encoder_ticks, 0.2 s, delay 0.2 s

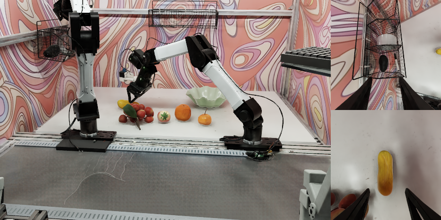R joints 57 139 121 -42 1 -14, 324 191 69, 28 42 -86, 92 -36 13, 73. L joints 30 74 113 -80 -4 45, 244 453 415, 61 43 -67, -3 -82 -56, 56. Camera -1072 -108 503, 94 10 -33, 11 -99 0
2701,3631,3425,1573,2057,1885,73,2388,2890,3329,1138,2002,2564,56

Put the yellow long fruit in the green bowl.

2704,3714,3508,1579,2059,1874,74,2388,2890,3329,1138,2002,2564,58
